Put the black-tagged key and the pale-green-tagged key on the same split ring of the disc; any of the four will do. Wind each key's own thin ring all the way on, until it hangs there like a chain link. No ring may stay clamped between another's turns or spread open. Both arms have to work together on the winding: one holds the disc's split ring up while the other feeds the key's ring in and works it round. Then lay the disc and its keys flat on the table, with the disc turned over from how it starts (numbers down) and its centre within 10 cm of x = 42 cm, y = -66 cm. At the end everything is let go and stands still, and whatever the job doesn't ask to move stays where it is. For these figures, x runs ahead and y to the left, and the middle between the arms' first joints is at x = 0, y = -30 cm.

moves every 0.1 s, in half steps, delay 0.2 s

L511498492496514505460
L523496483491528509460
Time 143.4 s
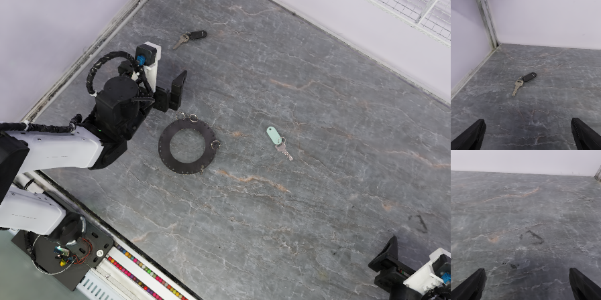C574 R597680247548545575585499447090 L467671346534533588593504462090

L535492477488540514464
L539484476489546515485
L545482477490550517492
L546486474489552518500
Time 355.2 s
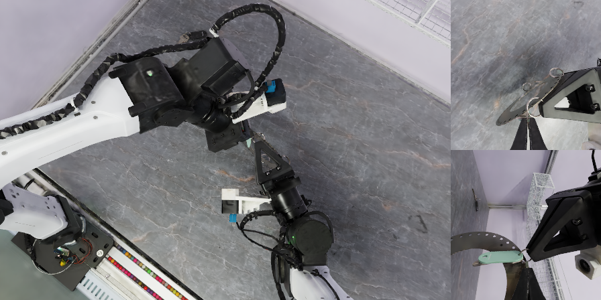C574 R517654296457484589502402483002 L512651299556583499519485403002

R498496504 L511466495503510480499
R498496504 L511466495503510480499
R498496504 L511466495503510480499
R498496504 L511466495503510480499
R498496504 L511466495503508480499
R498496504 L511468495501508482499
R498496504 L511468495501508482499
R498496504 L511468495501508482499
R498498504 L511468495501508482499
R496502505 L511468495501508482499
R496506505 L511468495501508482499
R496508505 L511468495501508482499
R495510506 L510468493501508482499
R495514506 L510468493501508482499
R494514505 L510468493501508482499
R494514505 L510468493501508482499
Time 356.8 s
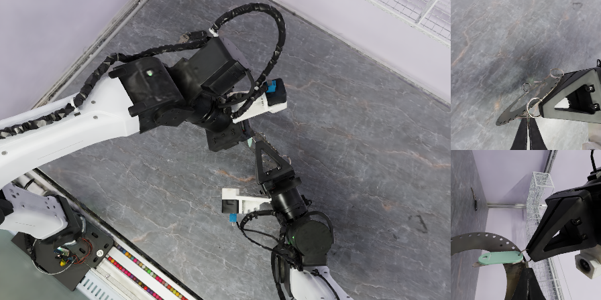C574 R517654296458483589502402482002 L513651299557582499519486403001

R495514506 L508470494503508483499
R494514505 L508468494503508483499
R492514506 L508470494503508483499
R492514506 L508468494503508483499
R495514506 L508470494503508483499
R495514506 L508470494503508483499
R492514506 L508470494503508483499
R492514506 L508470494503508483499
R492514506 L508470494503508483499
R495514506 L508470494503508483499
R492514506 L508470494503508483499
R493518508 L508470494503508483499
R493520508 L508470494503508483499
R493524508 L508470494503508483499
R493526508 L508470494503508483499
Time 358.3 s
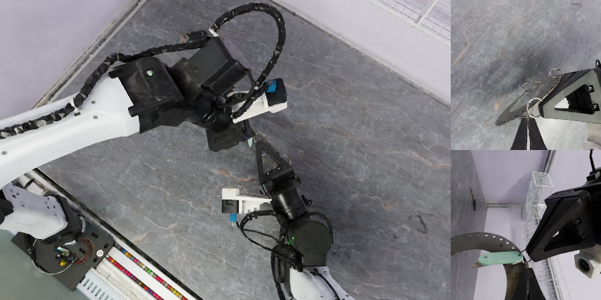C574 R517654296458482589502402481002 L513651299557582499518485403001

R491530509 L508470494503508483499
R493532510 L508470494501508484499
R493534510 L509472496501506484499
R491534511493498500499 L509472496501506484499
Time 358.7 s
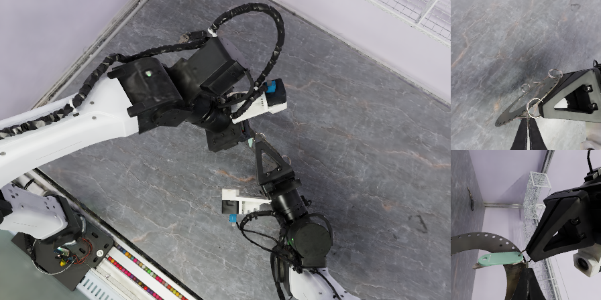C574 R517654295458480589502402479002 L513650299558581498518485403001

R491534511492498499499 L508472497502506486499
R493534510492500499499 L508472497502506486499
R493534510492498499499 L509472496502506486499
R493532510492498499499 L509472496502506486499
R493534510492498499499 L508472497502506486499
R491534511492498499499 L509472496502506486499
R493534510492500499499 L508472497502506486499
R493534510492498499499 L508472497502506486499
R493534510492498499499 L509472496502506486499
R493534510492498499499 L509472496502506486499
R493534510492498499499 L508472497502506486499
R493534510492498499499 L506470495502506486499
R491534511492498499499 L505470494502506486499
R491534511492498499499 L502468493502506486499
R493534510492498499499 L501468492502506486499
R493534510492500499499 L499466491502506486499
R493536510490500500499 L497466490501506487499
R494536512490500500499 L499468488501506487499
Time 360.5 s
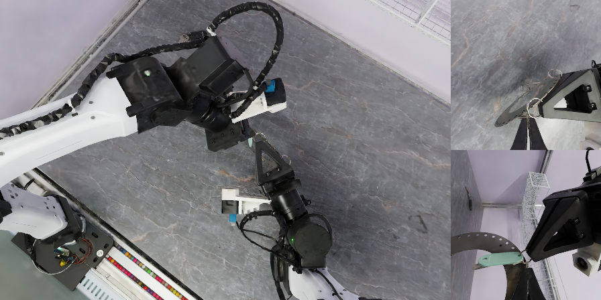C574 R517653295458479588502403478002 L513650299558581498517485403001

R495536511490500500499 L500468490502506486499
R495536511490500500499 L500468490501506487499
R495536511490500500499 L502468489501506487499
R498536511490500500499 L503468490501506487499
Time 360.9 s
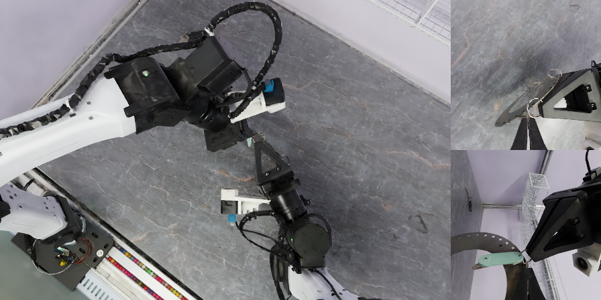C574 R516653295458479588502403477002 L512650299559581498518485403001

R498536511490500500499 L503468490501506487499
R498536511490500500499 L503468490501506487499
R498536511490500500499 L503468490501506487499
R498536511490500500499 L503468490501506487499
R498536511490500500499 L503468490501506487499
R498536511490500500499 L503468490501506487499
R498536511490500500499 L503468490501506487499
R498536511490500500499 L503468490501506487499
R497530510490500500499 L502474493501506487499
R499526508490500500499 L502480496499508488499
R499526508490500500499 L502480496499508488499
R500522507490500500499 L500484497499508488499
R500516507490502500499 L500490500497506490499
R500516507490502500499 L501490502497506490499
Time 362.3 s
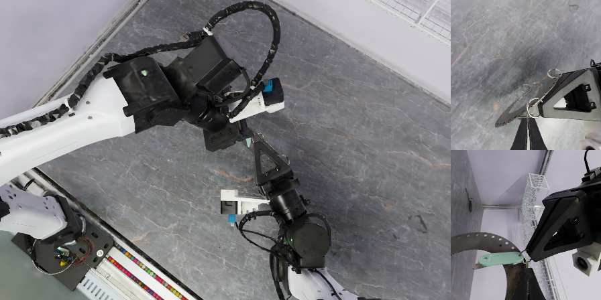C574 R516653295457479588502403477001 L512650299559581497517485403001

R502510506490502500499 L501496504497506492499
R502508503492500499499 L499502506498504494499
R501508502493500500499 L499504506498504494499
R501510502493502500499 L499504506
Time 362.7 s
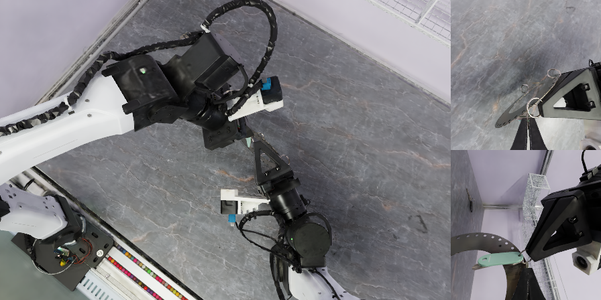C574 R516653295457480588502402479001 L512650299560580495515483403001

R501510502 L500504503
R501508502 L500504503
R501510502 L500504503
R501508502 L500502503
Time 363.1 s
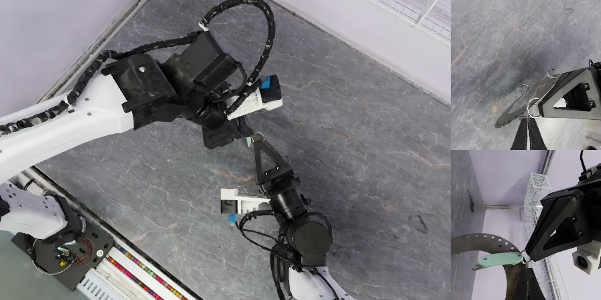C574 R516653296457481588502402480001 L512650299561579495515482403001

R500508500
R500506500
R500506500
R500504500
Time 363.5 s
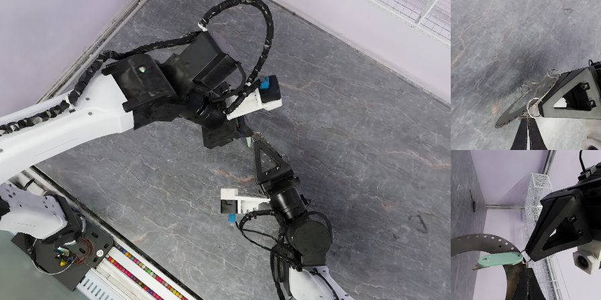C574 R516653296457482589502402481001 L512650299562578494514481403001

R500504500
R500504500
R501504502
R501504502
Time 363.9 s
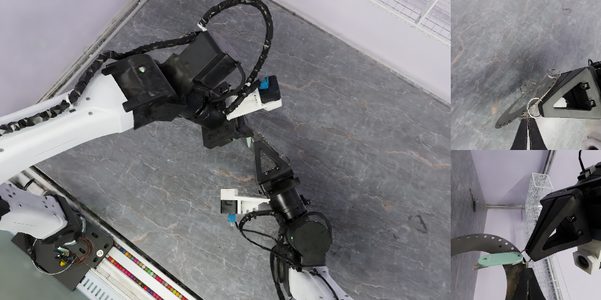C574 R516653296458482589502402481002 L512650299562578493513481403001

R500504500
hold
R501504502
R500504500
R500504500 L498498504
L498498507
R501504502 L498498507
L497498510
L497500510
R500504500 L497500510
R501504502 L497500510
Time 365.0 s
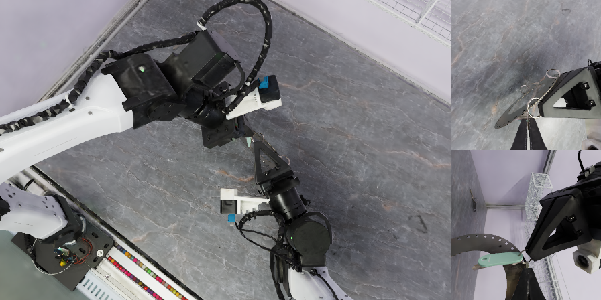C574 R516653296458482589502402481002 L512650299562578493513481403001

R500504500 L497500510
R501504502 L497500510
R501504502 L499500508
R501504502 L499500508
R501504502 L499500508
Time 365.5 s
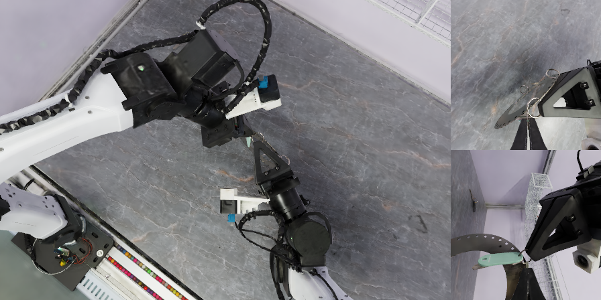C574 R516653295458482589502402481002 L512650299562578492512480403001

R501504502 L499500508
R501504502 L499500508
R501504502 L499500508
R501504502 L499500508
L500500507
L500500510
L498500511
L499498513
L499498513
L500496510
L500496510
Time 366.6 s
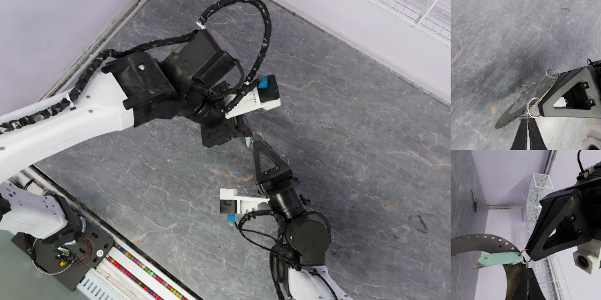C574 R516654296457483589502402482002 L512651299562578492512480403001

L501494509
L501494509
L501494509
L500494507
L500496507
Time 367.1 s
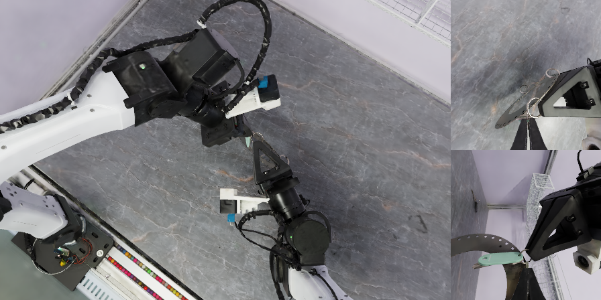C574 R516654296457483589502402482002 L512651300562578491512480403001

L500496507
L500496507
L500498507
L500498507
L500498507
L500498507
L500498507
L500498507
L500498507
L500498507
L500498507
L500498510
L498498511
L498498511
L498500511
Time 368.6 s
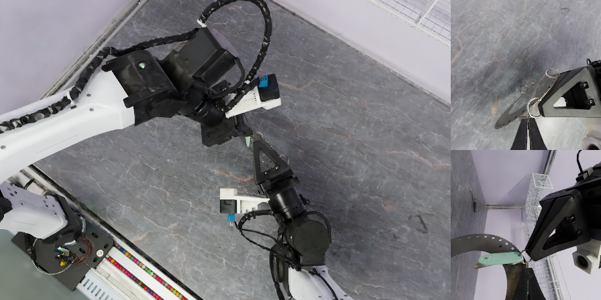C574 R516653296457482589502402481002 L512650300562578491511480403001

L498500511
L498502511
L498502511
L498502511
L498502511
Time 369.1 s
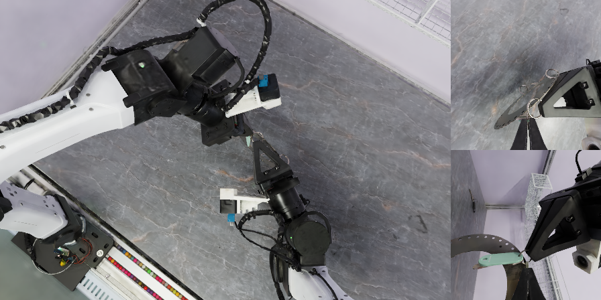C574 R516653296457482589502402481002 L512650300562578491511480403001

L498502511
L497502510
L497502510
L497502510
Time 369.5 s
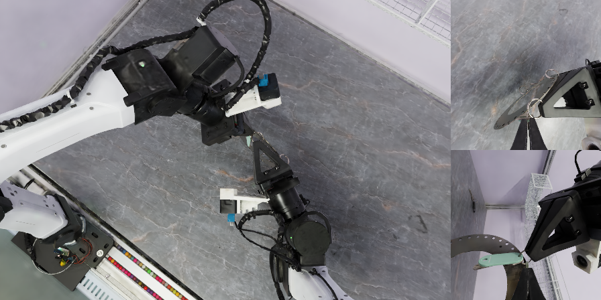C574 R516653296457482589503402481002 L512650300562577490511479403001

L499500508
L498500507
L498500507
L498500507
L499500506
L499500506
L499500506
L499500506
L499500506
L499500506
L499500506
L498500504
L499500506
L500500503
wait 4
L500502503
L500504503
L501506502
L501508502
L501508502
L500508500
L501508502
L501508502
L500508500
L501508502
L500508500
L500508500
L500508500
L500508500
L500508500
L500508500
L500508500
L500512500
L502514499
L502516499
L502516499
L502514499
L500514500
L500514500
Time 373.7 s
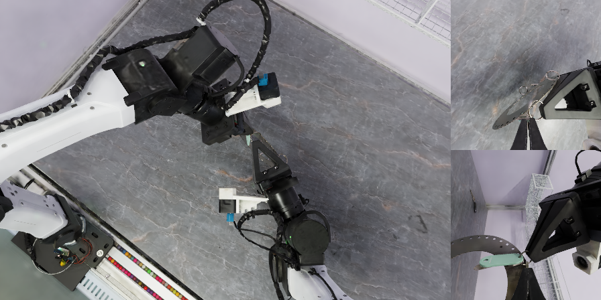C574 R516653296457482589503402482002 L512650300562578491511480403001

L502514499
L500514500
L500514500
L502514499
L502514499
L502514499
L502514499
L500514500
R500496497 L500514500
R500494497 L502514499
R500494497 L502514499
R500494497 L502514499
R500494497 L500514497
R500494497 L500514497
R500494497 L500514497
R500494497 L500514497
R500494497 L500514497
R500494497 L500514497
R500494497 L500514497
R500494497 L500514497
R500494497 L500514497
R500494497 L500514497
R502494496 L500514497
R499494496 L500518500
R499494496 L498520501
R499494496 L498520501
R501492494 L498518501
R501490494 L498518501
R501490494 L498516501
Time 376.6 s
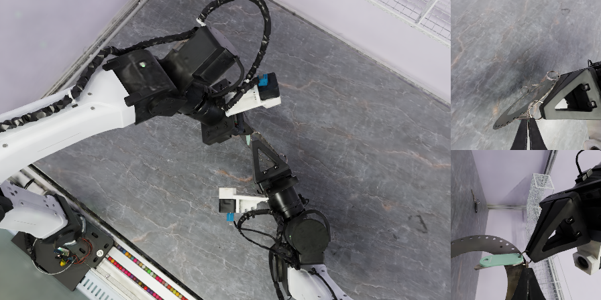C574 R516654296457483589502402482002 L512651300563578491511480403001

R501490494 L498516501
R501490494 L498516501
R501490494 L498516501
R501490494 L498516501
R501490494 L498516501
R501490494 L498516501
R499490496 L498516501
R501490494 L498516501
R501490494 L498516501
R501490494 L498518501
R501490494 L497520502
R501490494 L497522502
R501490494 L497524502
R501488494 L497522502
R501486494 L497520502
R501484494 L498518497
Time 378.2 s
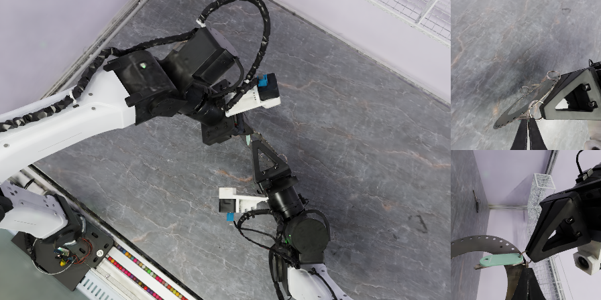C574 R516654296457484589502401483002 L512651301563578492511480403001

R498456497517498500499 L500526453486514505499
R497442500523498501499 L498534430480518510499
R500442500523500501499 L493536433478518511499
R500444500523500501499 L488532449480512510499
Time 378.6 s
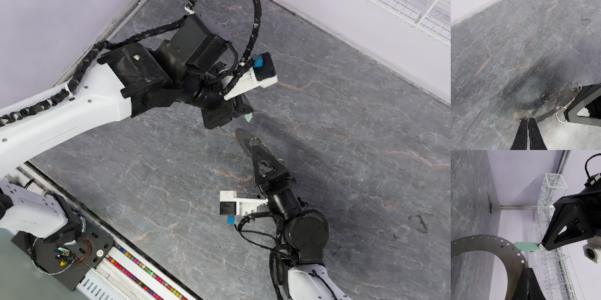C574 R516660295457492590502400492002 L512650311566575505519489402001

R501450502520500500499 L486522468483508507499
R501458502516500501499 L490514480489504505499
R501472502510500500499 L495508489494502502499
R500484500 L496506495
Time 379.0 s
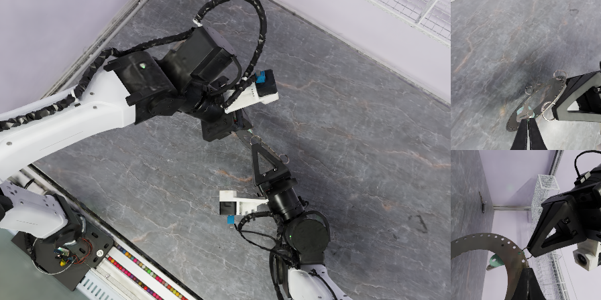C574 R515656295457486589502401485002 L512653303563577495513483402001

R500492500
R500494500
R501496502 L502496503
L502496503
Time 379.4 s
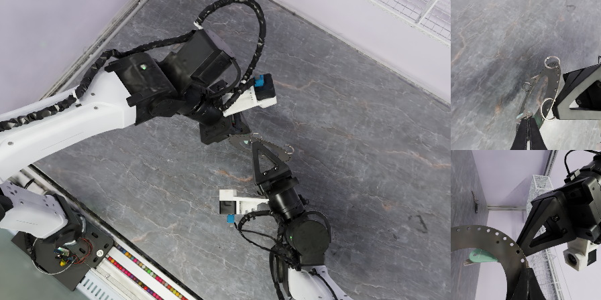C574 R515654295456483588502402482002 L511654302562578493513481403001

L502496503
R500506500 L502496503
R500504500 L502496503
R502504499 L502496503
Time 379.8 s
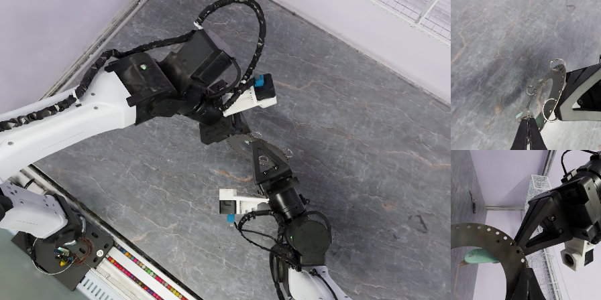C574 R515653295456482588502402481002 L511654302562578493513481403001

R500504500 L502496503
R500506500 L502496503
R500508500 L502496503
R500508500 L502496503
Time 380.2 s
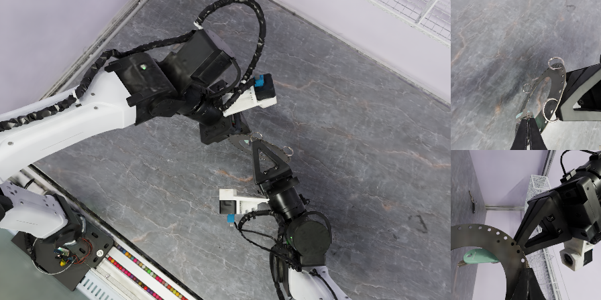C574 R515653295456482588502402481002 L511654302562578493513481403001

R500506500 L502496503
R500506500495500506499 L501492504504508505499
R500506500492498513499 L501488504507514510499
R500504500490496520499 L499486506511522515499
R500502500489496523499 L495496504511526522499
R499502498488496524499 L489506495509528526499
R499502498488496524499 L485510493508528529499
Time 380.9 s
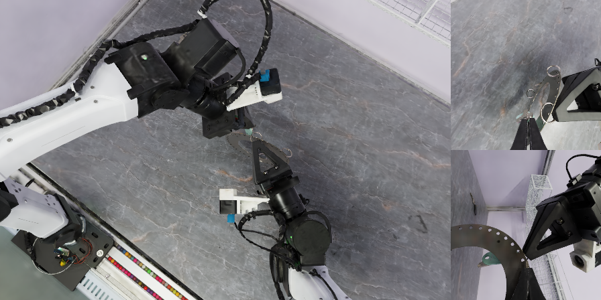C574 R515653296457482588507402484002 L513650304562578493507485401001

R499502498486496525499 L483512490508528529499
R502502499487496527499 L483512490508530529499
R502502499490496520499 L482516489508530531499
R502502499493498515499 L482520489508530531499
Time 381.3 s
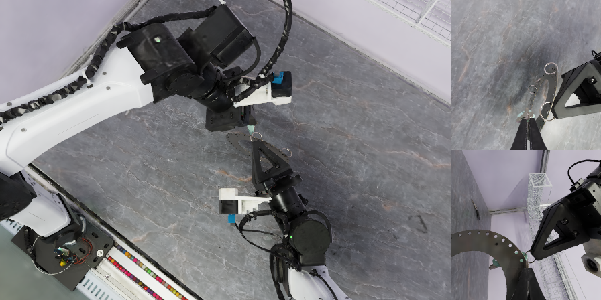C574 R515653296457483588516402489002 L513648304554584490496491400001

R500502497494498509499 L479522488504522526499
R499502498498500507499 L477522489500514520499
R499502498496500505499 L477520492499506516499
L484516495498504511499
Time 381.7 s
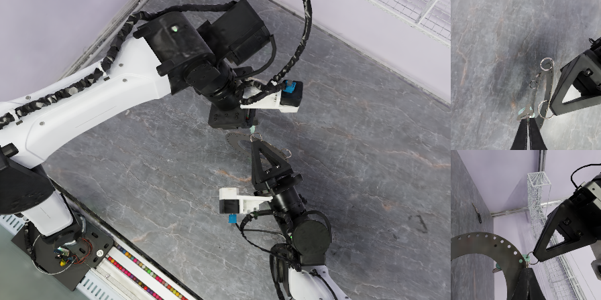C574 R515653296457483588522403492002 L514648303545589489484496401001

L488514497497502510499
L489514495497502510499
L490512497498502507499
R502502499 L494510499
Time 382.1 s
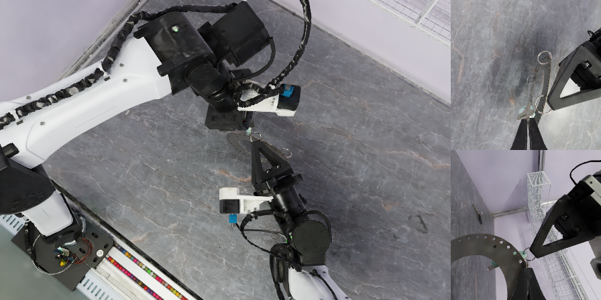C574 R515653295457483588523403493002 L512648303543590488483495402001

R502504499 L497506500
R502504499
R502504499
hold
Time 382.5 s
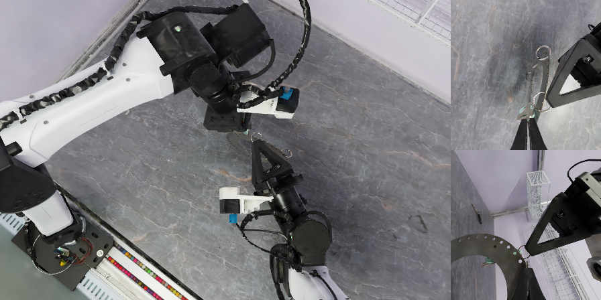C574 R516653295457483589524403493002 L511649303540591487482494402001

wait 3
L502504496
L502508493
L505510489
L508512487
L507506490
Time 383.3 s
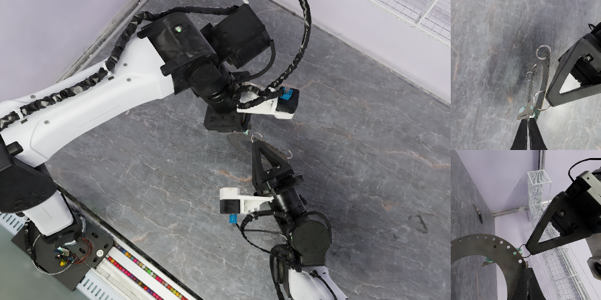C574 R516653295457483589524403493002 L511650302540591487482494402001

L506500495
L504498499
L504496499
L503496498
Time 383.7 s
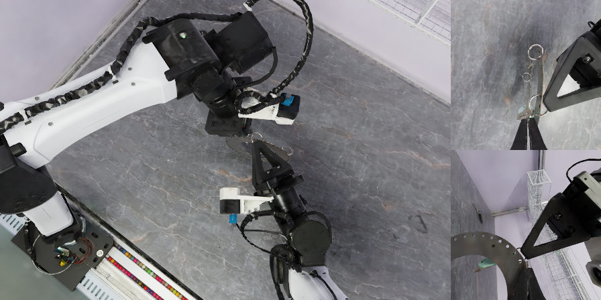C574 R516653295457483589524403493002 L511652301539591486480494402001

L503496498
L503496498
L500496497
L500496497
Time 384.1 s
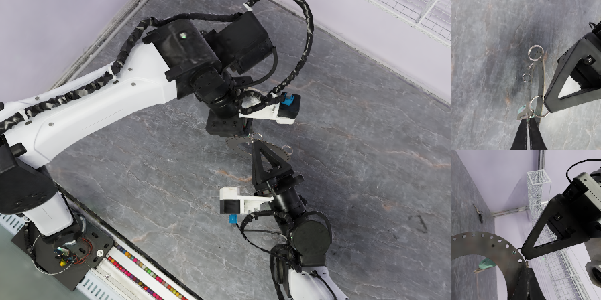C574 R516653295457483589524403493002 L512652301539591487481494402001

L499496498
L500494500
L500492500
L500492500
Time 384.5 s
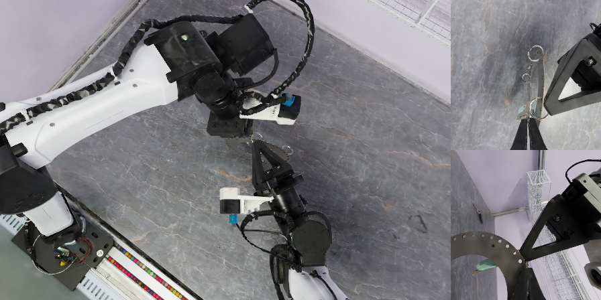C574 R516653295457483589524403493002 L512652301539591487482493402001

L500490500
L500488500
L500490500
L500490500
L500490500
L500490500
L500490500
L500490500
L500492500
L499496498
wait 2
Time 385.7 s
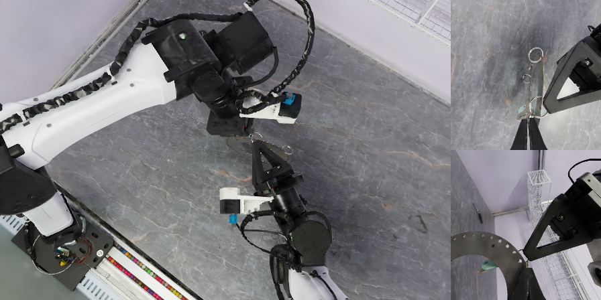C574 R516653295457483589524403493002 L512651301540591487482494402001

hold
hold
L502502499
L502502496
L502502496
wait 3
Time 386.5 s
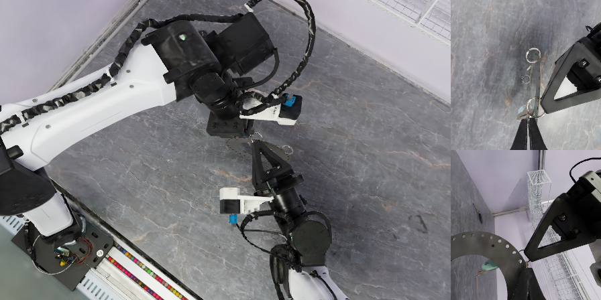C574 R516653295457483589524403493002 L512651300540591487481494402001

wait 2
L500504497
L500504497
L500504497
L500504497
L500506497
L500504497
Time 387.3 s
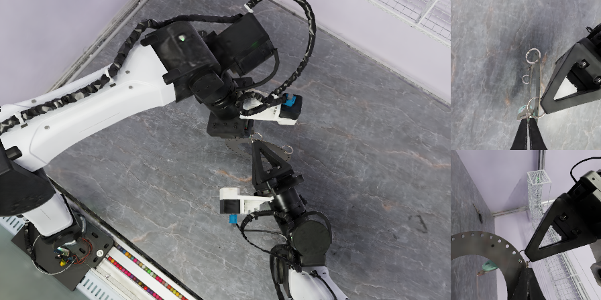C574 R516653295457483589524403493002 L512650300540591488482494402001

L499504498
hold
hold
L498504497
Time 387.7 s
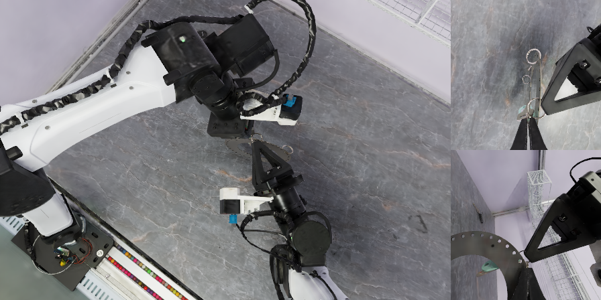C574 R516653295457483589524403493002 L513651300540591488482495402001

L496504495
L496504495
L496502495
L496502495
L496502495
L496500495
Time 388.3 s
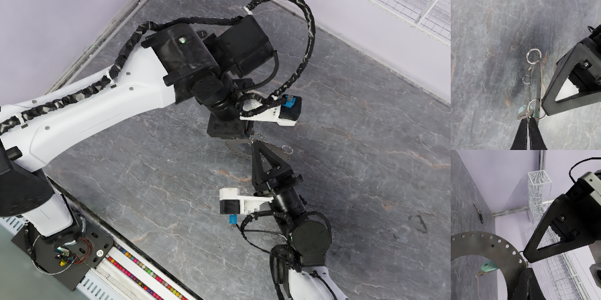C574 R516653295457484589524403494001 L512651300540591488482495402001

L499498496
L500496497
L502496499
L503496500
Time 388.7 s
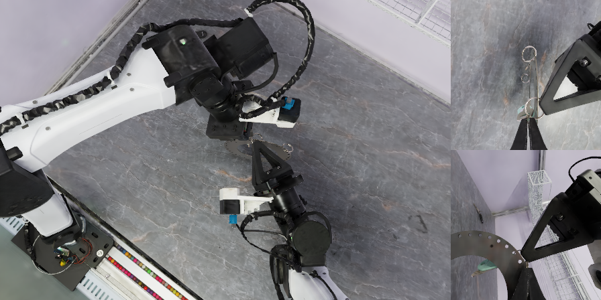C574 R516653295457483589524403494001 L512652300539591487482494402001

L503496500
L503496500
L503496500
L503496500
L504494499
L507494500
L506494501
L506494501
L506494501
L506494501
L506494501
L506496501
L506498501
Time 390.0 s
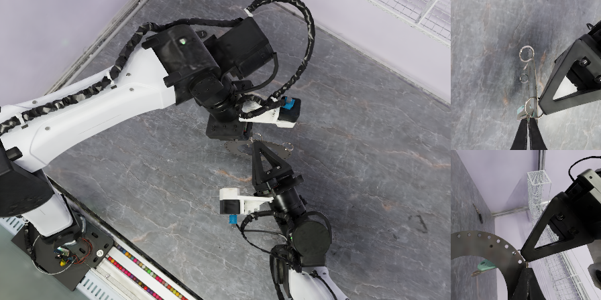C574 R516653295457483589524403493001 L512652300539591487482494402001

R498504501 L504500499
R498504501 L504500499
R498506501 L504502499
R498506501 L504504499
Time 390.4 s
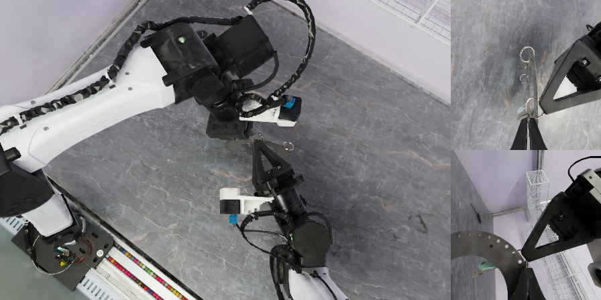C574 R516652295458482589524403492001 L512651300540591487482494402001

R498506501 L504504499
R498506501 L504504499
R498506501 L503502500
R498506501 L503502500
R498506501 L503502500
R498506501 L504498499
R498506501 L506494498
R498506501 L506490495
R498506501 L508486494
R497508500 L505488494
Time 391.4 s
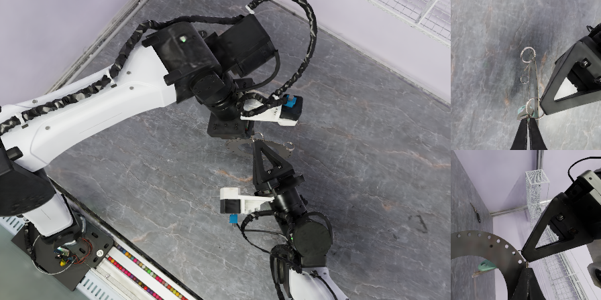C574 R516652295458482589524403492001 L512650300540591487482494402001

R497510500 L505490494
R496512498 L504492492
R494510499 L504494492
R496510498 L504494492
